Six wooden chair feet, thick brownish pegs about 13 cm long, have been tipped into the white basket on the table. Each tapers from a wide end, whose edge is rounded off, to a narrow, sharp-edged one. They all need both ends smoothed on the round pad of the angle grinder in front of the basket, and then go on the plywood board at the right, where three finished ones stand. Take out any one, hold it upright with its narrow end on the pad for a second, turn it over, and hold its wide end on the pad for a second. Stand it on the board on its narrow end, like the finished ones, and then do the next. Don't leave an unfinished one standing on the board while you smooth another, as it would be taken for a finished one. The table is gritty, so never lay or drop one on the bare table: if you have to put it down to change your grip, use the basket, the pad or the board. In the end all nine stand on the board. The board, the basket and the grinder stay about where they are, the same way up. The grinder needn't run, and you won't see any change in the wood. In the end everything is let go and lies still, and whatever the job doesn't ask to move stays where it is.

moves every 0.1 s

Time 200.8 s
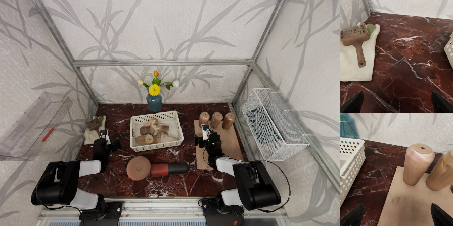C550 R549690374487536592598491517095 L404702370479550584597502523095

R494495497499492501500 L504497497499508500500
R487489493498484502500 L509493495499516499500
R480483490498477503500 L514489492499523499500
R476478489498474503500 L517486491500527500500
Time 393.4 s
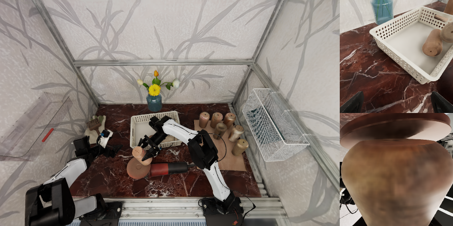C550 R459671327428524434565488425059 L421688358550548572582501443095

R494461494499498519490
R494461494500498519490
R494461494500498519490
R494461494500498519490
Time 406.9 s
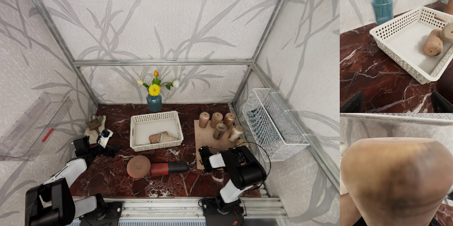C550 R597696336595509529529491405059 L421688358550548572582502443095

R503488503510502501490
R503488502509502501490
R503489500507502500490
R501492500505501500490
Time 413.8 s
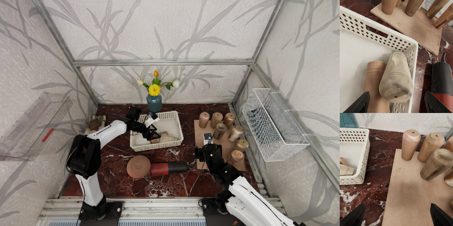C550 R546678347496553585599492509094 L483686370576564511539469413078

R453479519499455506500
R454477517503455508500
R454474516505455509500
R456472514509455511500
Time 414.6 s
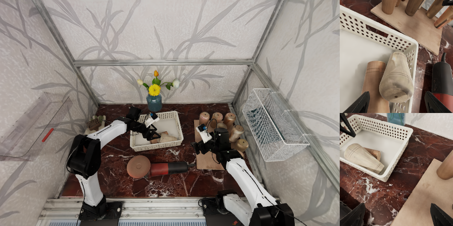C550 R537678355451557566581503558094 L483686370576564511539469413078

R472469506515469512500
R473469506516469513500
R474468505517469514500
R475469503517470514500
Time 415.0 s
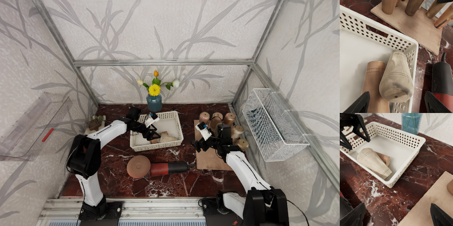C550 R534677357436550558569506572094 L483686370576564511539469413078

R477470499515476511500
R480471497514481509500
R483472496513485508500
R485474496511487507500
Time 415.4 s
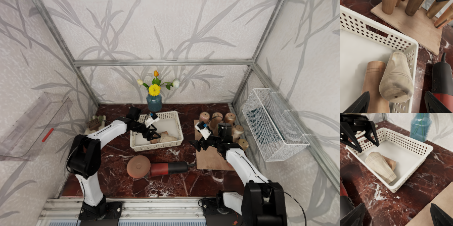C550 R532675357429545554562506578094 L483686370576564511539469413078

R487476497510489507500
R488477497509489506500
R489480497508491506500
R491485496506492505500
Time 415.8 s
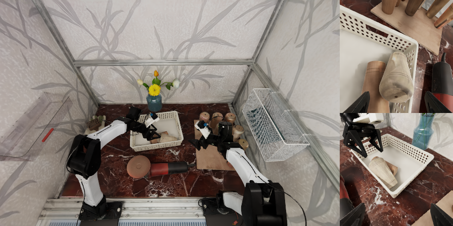C550 R531671358425540553558502582094 L483686370576564511539469413078

R493491495503494504500
R495495495501496503500
R497498496
R499499498
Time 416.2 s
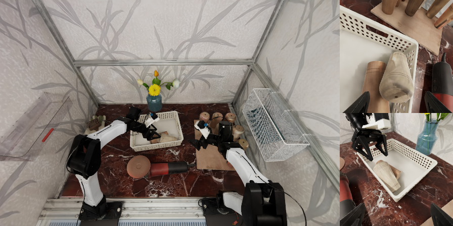C550 R529670357421536550554501584094 L483686370576564511539469413078

hold
hold
hold
L504505500500501498500
L509510500501502497500
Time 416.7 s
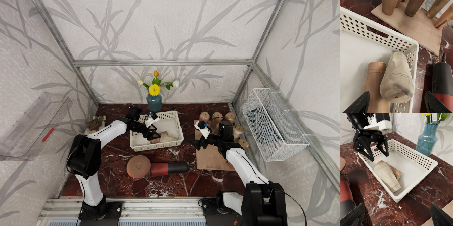C550 R529669357421536550554501584094 L483686370577563512539470413078

R501502500 L513515499501503496500
R501502500 L515519497500504495500
R501502500 L512519495499503495500
R500502500 L509517494500502496500
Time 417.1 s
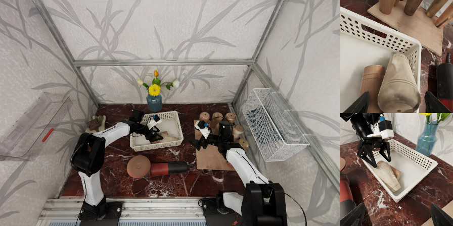C550 R529669357421536550554501584094 L487692370578561511536470412078

R500502500 L506514494500501497500
R500502500 L505511495
R500502500 L505509495
R500502500 L504509495
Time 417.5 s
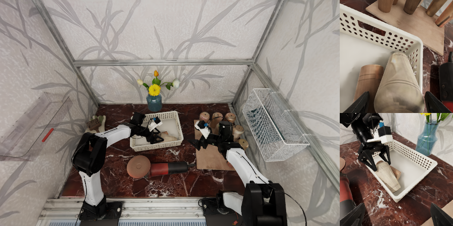C550 R529669357421536550554501584094 L488695369579560511535470411078

R500502500 L503510495
L503511494
L503512494
L502509494
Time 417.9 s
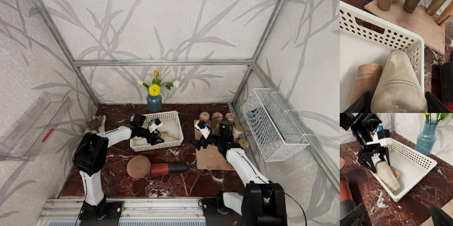C550 R529669357422536550554501584094 L488698368579560511535470411078

L502506496
L501504497
L501504496
L500504496
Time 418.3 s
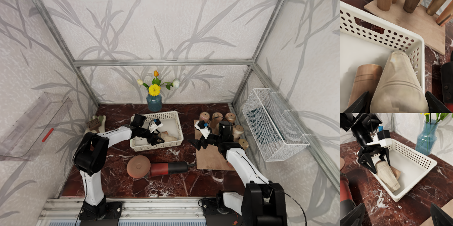C550 R529669357422536550554501584094 L489698368580559512535470411078

L500504496
L500504496
L501503496
L501502497
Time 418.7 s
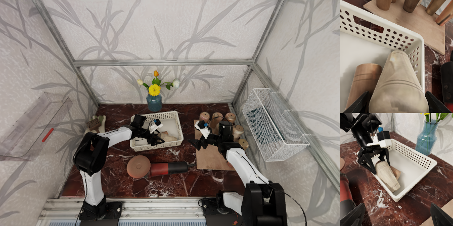C550 R529669357422536550554501584094 L489698368580559511535470411078

L500502497
L500502498
L500502498
L500502498
L500502498
L500502498
L500502498
L500502498
L500502498
L500502498
L500502498
L500502498499500500460
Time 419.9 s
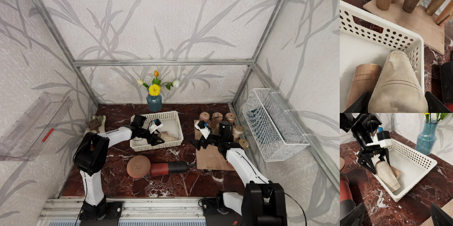C550 R529669357422536550554501584094 L489699368580559511534469411072

L500502498499500501460
L500500500499500500460
L500500500500500501460
L500485502500500501460
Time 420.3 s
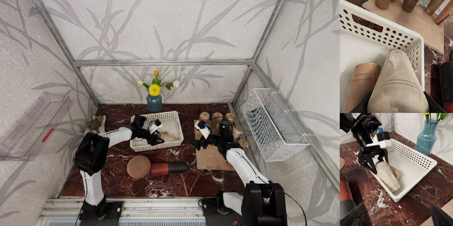C550 R529669357422536550554501584094 L489699367580559510534469411067

L501470504
L502456506
L502456508
L500444510504495497490
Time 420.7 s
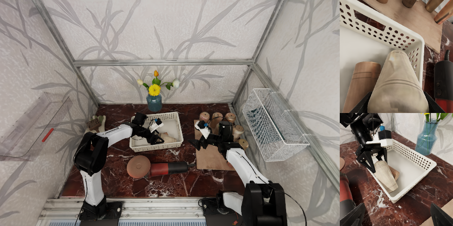C550 R529669357422536550554501584094 L488697366577564506537463415067

L498433511504490496490
L498432512506490495490
L499425514505486495490
L500425516503482494490
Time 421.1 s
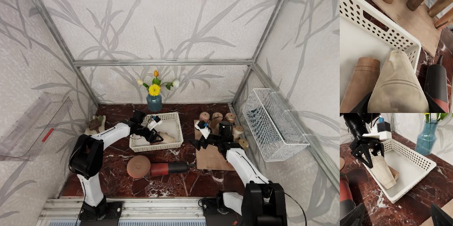C550 R529669357422536550554501584094 L487690365574567508547457423067

L498428517500478495490
L496431517498476495490
L495433517497475495490
L495434518497475494490
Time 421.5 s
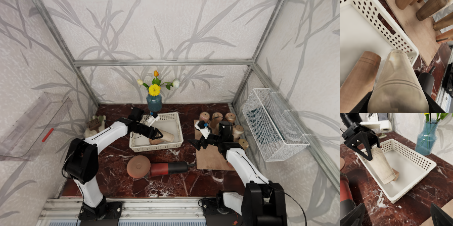C550 R529670357422536550554502584094 L485683366570571513563448442067

L495436517497475494490
L495436517497474494490
L495437517497474494490
L495437518497474493490
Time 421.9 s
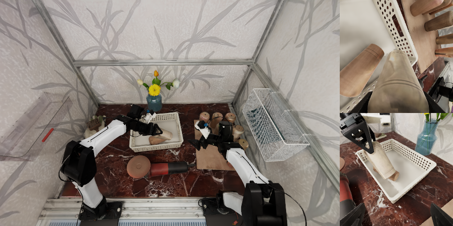C550 R529670357422536550554502584094 L484678367564575516575442469067

L494439518498474493490
L493440518498474493490
L493442518498474493490
L493442519498474493490
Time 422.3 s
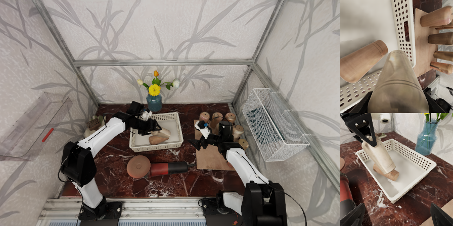C550 R529670357422536550554502584094 L482675369559579518580440498067

R486497503507498497500 L493442518499474493490
R473494506514497494500 L493445517498473493490
R461490510520496492500 L493448514497473494490
R460486515525499492500 L493450511497473494490
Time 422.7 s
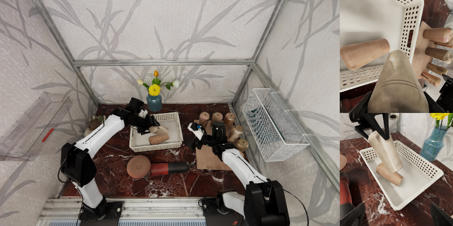C550 R519670356420536548548491587094 L480670370554582521577442526067

R477487517520502495500 L495454512502480494490
R478485518522504496500 L496457510501481495490
R474482518524504496500 L496456509501479495490
R476483514521503497500 L497455510504483495490
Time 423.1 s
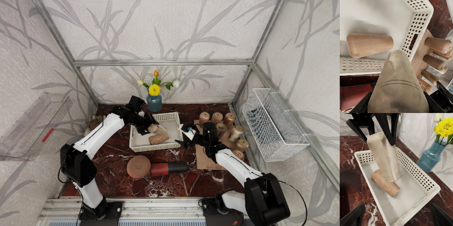C550 R509669358420531552546475585094 L479667369550584520571447546067

R473481510522502497500 L498458510503482494490
R476480510523503498500 L496461509502482495490
R474480509523503498500 L496460510503482495490
R475484510520503498500 L497461511504484495490
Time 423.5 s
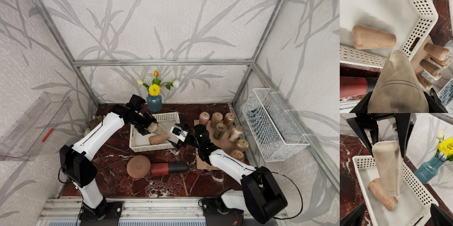C550 R500667358420525555543460581094 L479665367547586520564452560067

R482485514517504499500 L498464511505486495490
R487485515515505500500 L498466512506487496490
R489483515513504500500 L498468512508489496490
R490479513513503501500 L499468513509491496490
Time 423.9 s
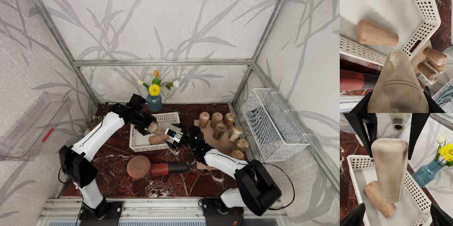C550 R495669360422524557543453578094 L478664367545587520557455569067

R490478513512503501500 L499468514509492496490
R490477512512503502500 L498468514509493496490
R490478511512502502500 L499467514510493496490
R490478511511502502500 L499468514510493496490
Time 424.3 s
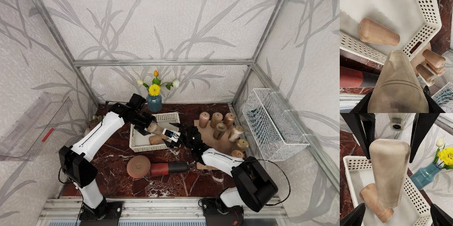C550 R493669361422522559543450575094 L478663366543588520554457573067

R493479510510502502500 L499469514510495496490
R495478509509502502500 L500469515511496496490
R497478508509502503500 L500469516512497496490
R497479508508502502500 L500470516512497496490
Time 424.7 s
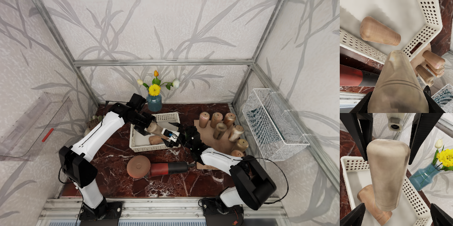C550 R492669362423521560543448574094 L478663366543588520552458574067

R497480507508501502500 L500470516512498496490
R497481507507501502500 L500473515511498496490
R497484505506501502500 L500479511509499497490
R498490503504501502500 L500485506507499498490
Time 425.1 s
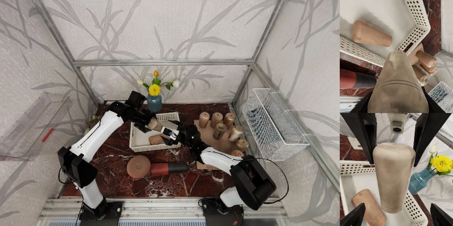C550 R491664364422516561544445571094 L479658369545586526550452572067

R499496501 L499489502504500499490
L499490501503500499490
L499491499
L499493498
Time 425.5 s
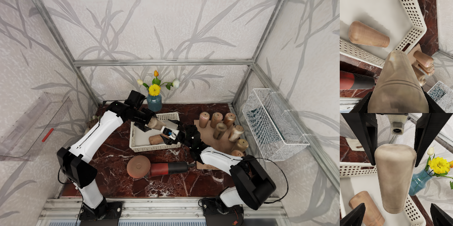C550 R491663364423515562545444570094 L478657370545585528550450571067

L499496498
hold
L500502500
L500504500
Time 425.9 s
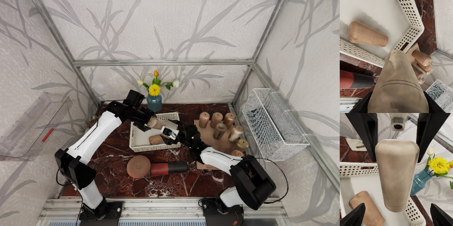C550 R491663364423515562545444570094 L478655369546584529549449570067

L500503500
L500503500
L500503500
L500503500
L500503500
L500503500
L500503500
R491504507 L501503500
R483505513498501500500 L500503500
R478504517 L500503500
R485497513 L500503500
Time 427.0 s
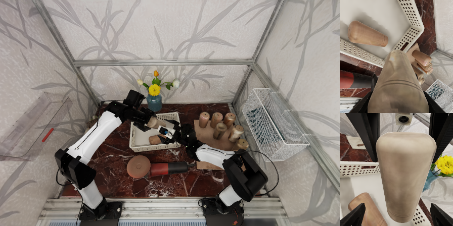C550 R486667367423518561543445571094 L478655369546584529550449570067

R489493512501502502500 L500503500
R491493511501502503500 L500503500
R489494512 L500503500
R490496510 L500503500
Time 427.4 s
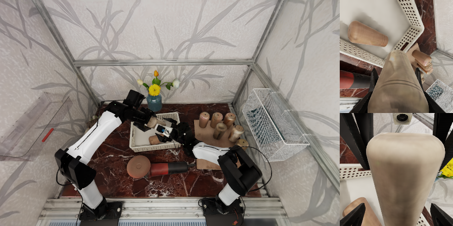C550 R483668370423518562544445571094 L478655369546584529550449570067

R491495509 L500503500
R493493507 L500503500
R493493507 L500503500
R493493507 L500503500
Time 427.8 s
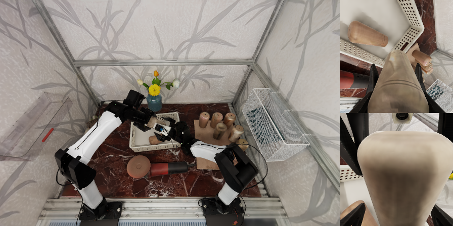C550 R481668372423517562545445571094 L478655369546584529550449570067

R493495507 L500502500
R495495505 L500502500
R497494504 L500502500
R498493503 L500502500
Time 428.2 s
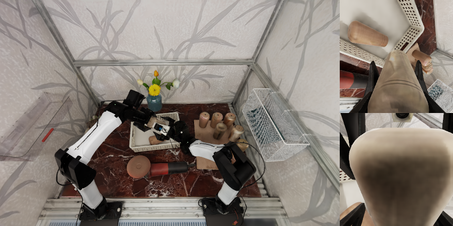C550 R480668373423517562545445571094 L478655369546584529550449570067

R498493502 L501502500
R498493502 L500502500
R498494502
R498495502
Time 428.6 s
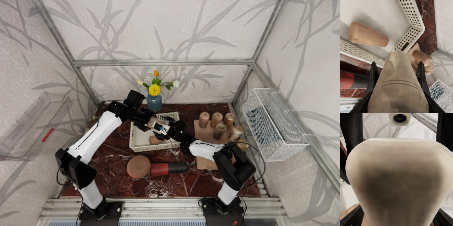C550 R479667373423516562546446570094 L478655370545584529550449570067

R499497501
hold
hold
hold
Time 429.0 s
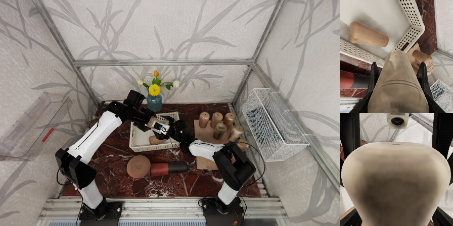C550 R479666374423515562546446570094 L478655370546584529550449570067

R500500500500500499460
R500500500500499499460
R500500500500499499460
R500500501500500500460
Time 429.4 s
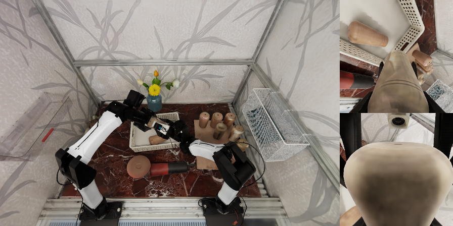C550 R479667373423516562546446570059 L478655370546584529550449570067

R501500501500500499460
R501500501500500499460
hold
hold
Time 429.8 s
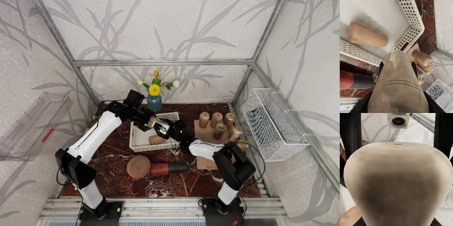C550 R479666374423516562546446570059 L478655370546584529550449570067

hold
hold
L500501499500500500530
L500500499500500500530
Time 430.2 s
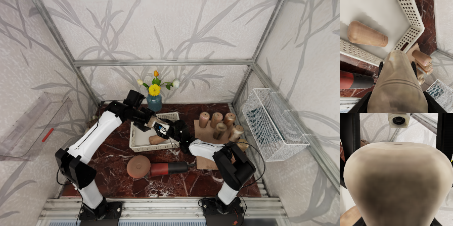C550 R479668373423518562545446571059 L478655370546584529549448570082

L500500499500500500525
R499492500503500502490 L499501498
R499487501504500504490 L492489493500499501500
R499487501504500504490 L485476488501499501500
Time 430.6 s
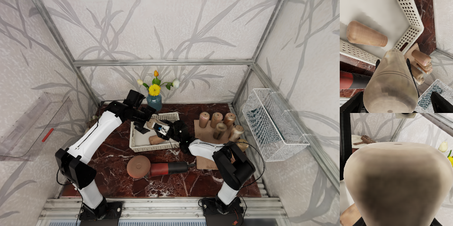C550 R479670373424521561544447572059 L478655370546584529550449570094

R499487501504500504490 L480467485
R499489501503500503490 L474460484509504503500
R499493500502500502490 L471461483515509505500
R496495493498493500490 L466477485518513508500
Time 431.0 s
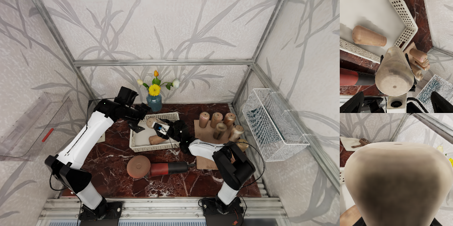C550 R479668373423517562545446571059 L472645366546582534553444563094

R491496485495486498490 L462495489519515511500
R487496478492479496490 L464513497519516512500
R485495475491475495490 L469519505521517512500
R486494472490473495490 L475519509523519512500
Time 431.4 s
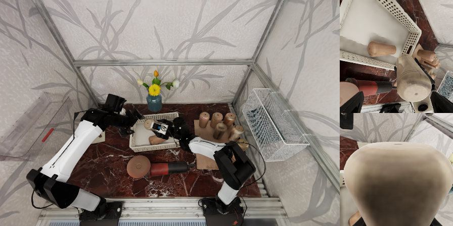C550 R475666369414522547531449580059 L460651363542582539567443547094

R486496468488472495490 L478516511525520511500
R486500465487472494490 L479513511526520511500
R486503463486471494490 L479513510527520511500
R486504462485471495490 L479515509526521511500
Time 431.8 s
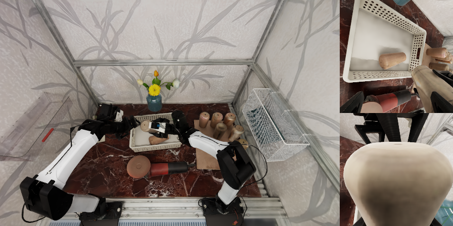C550 R471662362406526524510454588059 L452661363541578547580444523094

R487511461483471494490 L478514509526520511500
R490517459481471493490 L478511508526520511500
R491518457480471493490 L479510506527521512500
R492515455480470495490 L479510504527521512500
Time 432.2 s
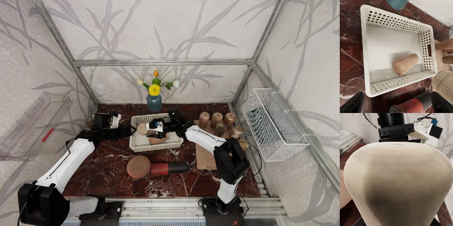C550 R467661356405530499487463592059 L443670363542574553587451499094

R493512453479470496490 L478510503527521513500
R493510449478470497490 L478510502527520513500
R494509446477470498490 L479509502528520513500
R497507443475470499490 L479509500528520513500
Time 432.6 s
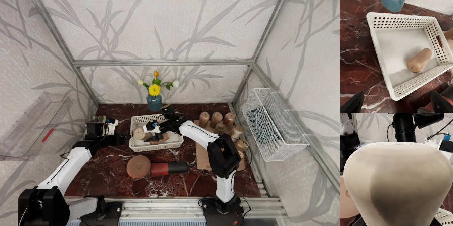C550 R463662347408530473465472589059 L434679361543568560590463477094

R498505442474471500490 L478508500528520513500
R500503443473473500490 L480506500528519513500
R502502446473476501490 L484504501526518512500
R504500451474480501490 L489500501524516511500
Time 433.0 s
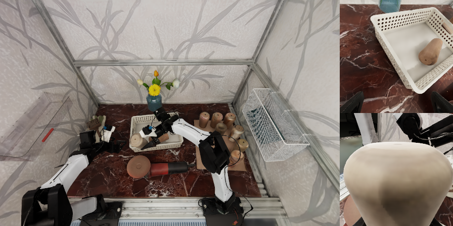C550 R460663336417524450445482582059 L426686358545560566589480458094

R506501458476484500490 L492497502521514509500
R507501466478487500490 L493497502517511507500
R507501472479490500490 L495498502514509505500
R507501475480492499490 L496499502511508504500
